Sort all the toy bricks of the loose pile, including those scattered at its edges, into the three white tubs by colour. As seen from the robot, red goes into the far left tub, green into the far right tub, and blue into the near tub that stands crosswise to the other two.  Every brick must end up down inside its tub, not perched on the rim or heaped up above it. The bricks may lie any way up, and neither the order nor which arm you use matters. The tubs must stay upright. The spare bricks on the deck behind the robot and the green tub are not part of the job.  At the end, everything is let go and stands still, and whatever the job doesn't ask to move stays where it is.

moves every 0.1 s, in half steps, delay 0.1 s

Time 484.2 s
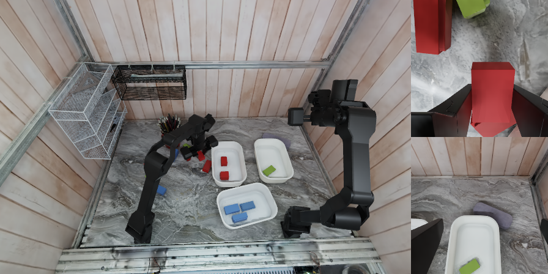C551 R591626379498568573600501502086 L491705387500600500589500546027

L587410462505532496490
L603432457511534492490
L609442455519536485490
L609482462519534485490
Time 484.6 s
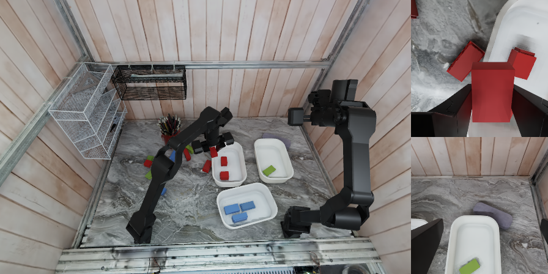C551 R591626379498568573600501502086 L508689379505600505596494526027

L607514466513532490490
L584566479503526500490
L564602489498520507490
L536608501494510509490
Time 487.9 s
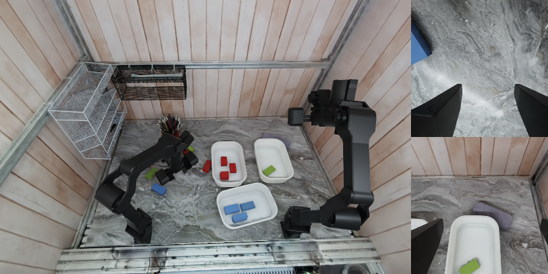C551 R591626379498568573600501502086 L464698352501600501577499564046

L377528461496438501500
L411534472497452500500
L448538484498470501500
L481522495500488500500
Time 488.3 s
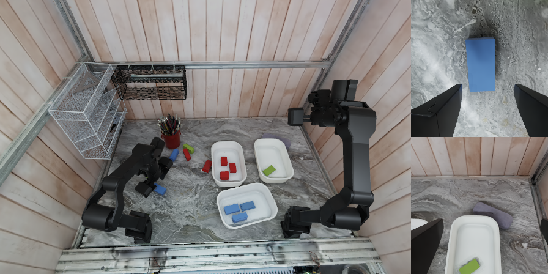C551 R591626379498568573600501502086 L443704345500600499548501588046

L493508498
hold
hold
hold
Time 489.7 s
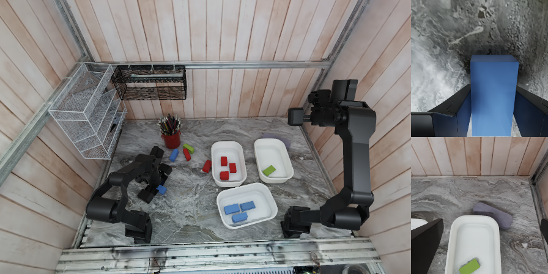C551 R591626379498568573600501502086 L441718345500600500545500589027

L500502497498500501474
L498502497
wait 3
L508480497500504500490
L516460495500508500490
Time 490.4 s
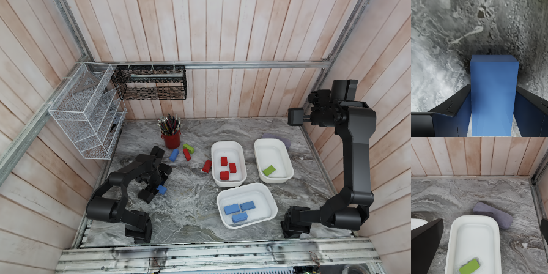C551 R591626379498568573600501502086 L442717345500600500546500589027

L556450490500540500490
L590452487500570500490
L609460485502588499490
L609464485502590499490
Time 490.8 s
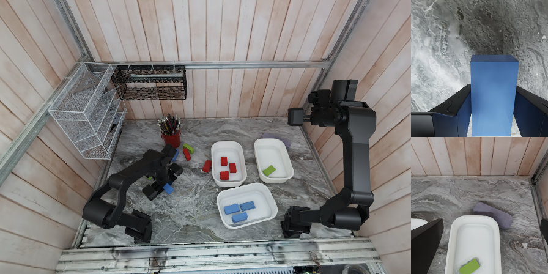C551 R591626379498568573600501502086 L454709343500600499572501569027

L609472485500590500490
L609472485500590500490
L612474482500590500490
L614474481503590500490
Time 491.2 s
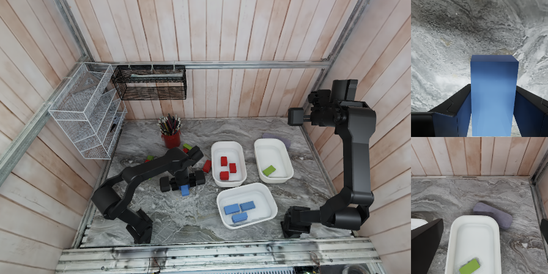C551 R591626379498568573600501502086 L475704340499600499599501513027

L618474480503590500490
L622472482502590499490
L627470481500590500490
L631470478500588500490
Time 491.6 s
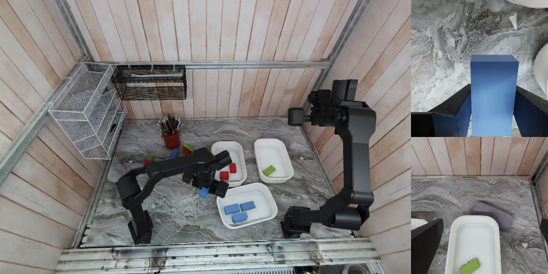C551 R591626379498568573600501502086 L499699337499600500588501452027

L634476478502582499490
L634482478502578499490
L630506479502568499490
L627528479500560500490
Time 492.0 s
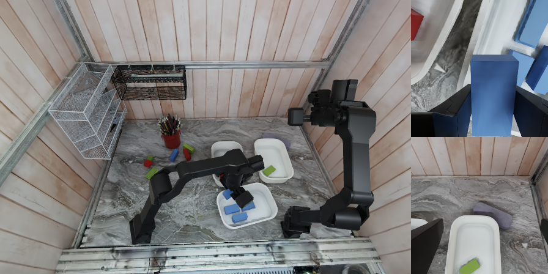C551 R591626379498568573600501502086 L526696333500600500548500412027

L587560486501540502490
L555578493502524499490
L526566498502510499490
L510544500
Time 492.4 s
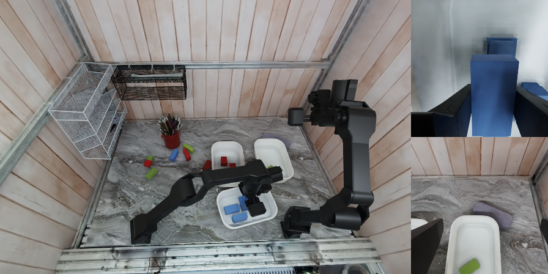C551 R591626379498568573600501502086 L542709330500600500525500403027

L503518500500500500515
L497508500498500501515
L501500502500500500514
hold
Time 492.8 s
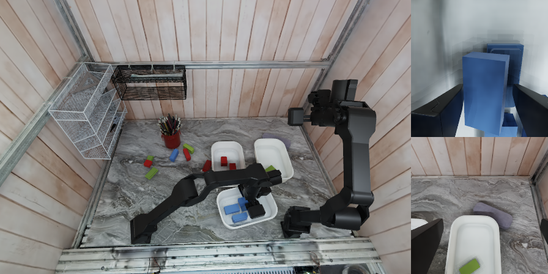C551 R591626379498568573600501502086 L542713330499600500524500403041

hold
hold
hold
hold
hold
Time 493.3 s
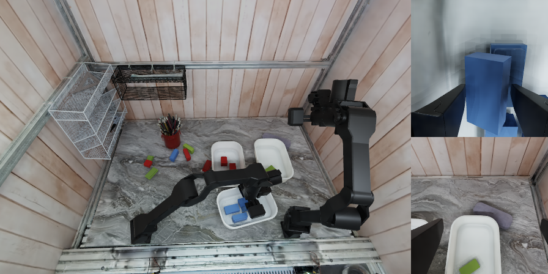C551 R591626379498568573600501502086 L542713331499600500524500403039

hold
hold
hold
hold
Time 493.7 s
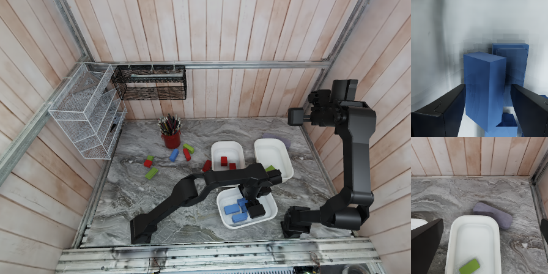C551 R591626379498568573600501502086 L543713330499600500524500403039

hold
hold
L500474500
L497450500
L483418513503488498500
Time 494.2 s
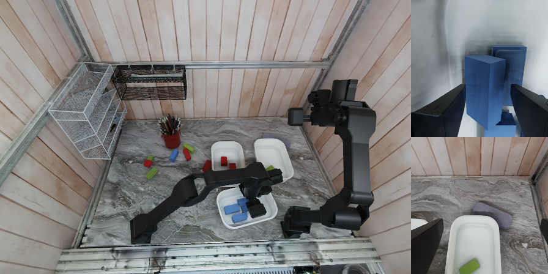C551 R591626379498568573600501502086 L543710331500600500524500403039

L463396528508474497500
L437416556511456494500
L416446574515444493500
L401488585515434493500
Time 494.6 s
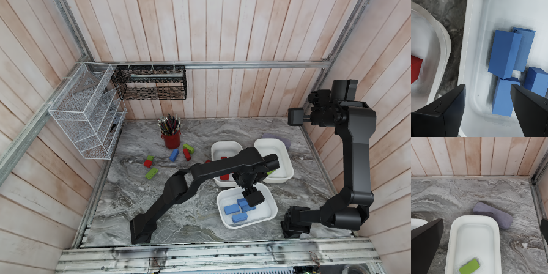C551 R591626379498568573600501502086 L533692338501600506544505410039

L401506588518428491500
L400524586518426491500
L400528586520424490500
L400530586520422487500
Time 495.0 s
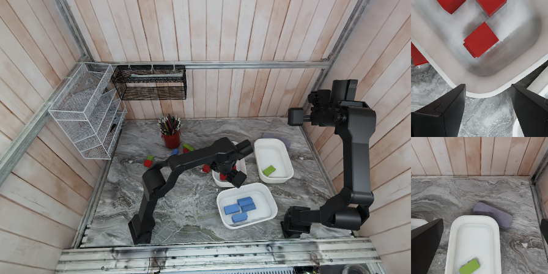C551 R591626379498568573600501502086 L513693355500598520582511444039

L398530588520422487500
L400530586520424487500
L400528586520424487500
L400528584517430489500
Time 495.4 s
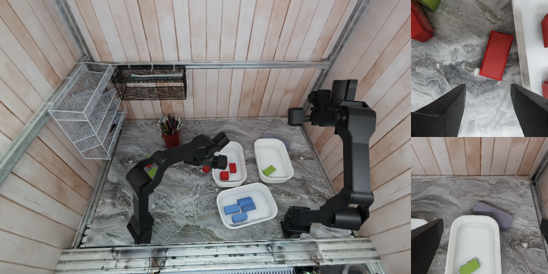C551 R591626379498568573600501502086 L493699372494594533600508495039

L402526582516434491500
L424522563511452494500
L448516544508470497500
L476508521504486499500
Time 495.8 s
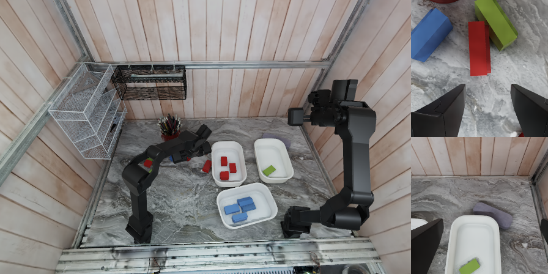C551 R591626379498568573600501502086 L476704386485591538594501535039

L492504506
hold
hold
hold
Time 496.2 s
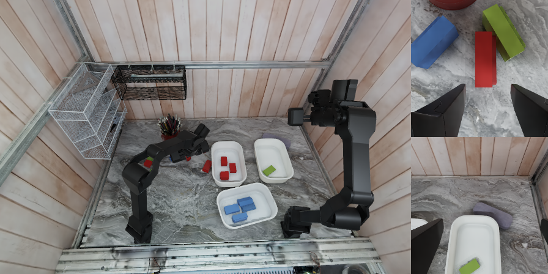C551 R591626379498568573600501502086 L475704388484591539592500538039

hold
L495516506500502500500
L494530512
L492546519
L491550524
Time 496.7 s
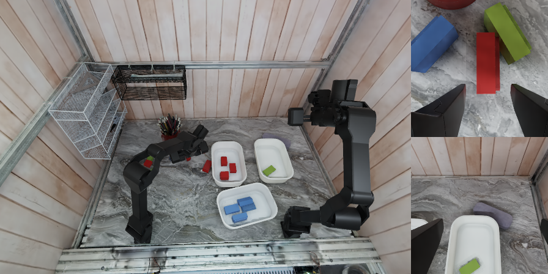C551 R591626379498568573600501502086 L474708390484591539593500538039

L492540519500498500500
L496526511
L499512506500500500461
L500506503500500500461
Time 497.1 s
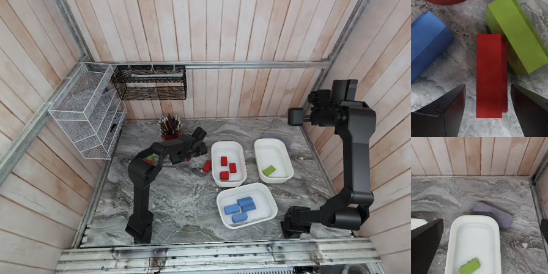C551 R591626379498568573600501502086 L472715392483591539592500539032

L500502500500500500475
L500502500497500500482
L500502500498500501482
L500500500500500500482
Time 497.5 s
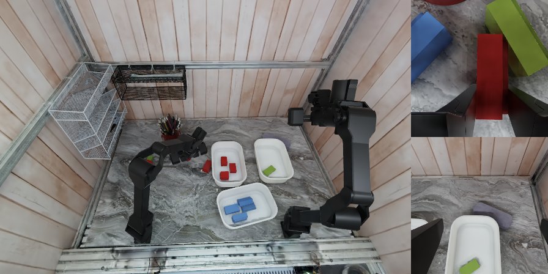C551 R591626379498568573600501502086 L472716393483591539592500539019

hold
hold
hold
L506474488500504500490
L513448475500506500490
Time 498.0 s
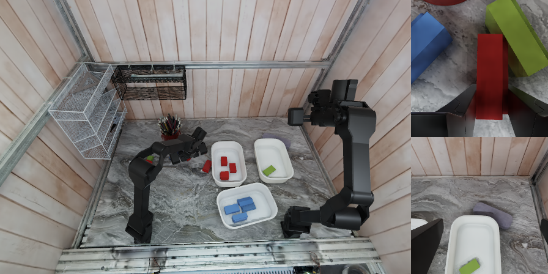C551 R591626379498568573600501502086 L472715393483591539592500539019

L549416468500516497490
L576398465499524496490
L612414475498530491490
L630440486498532491490
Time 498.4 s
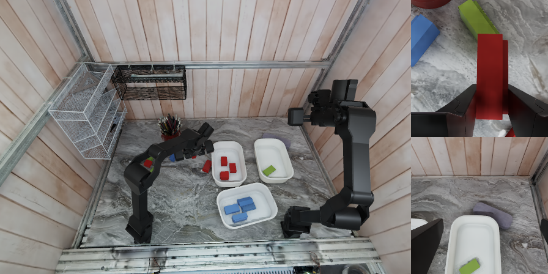C551 R591626379498568573600501502086 L483700387490591539596499527019

L644470501497530490490
L648484510497528490490
L647508514498524491490
L644526514497522492490
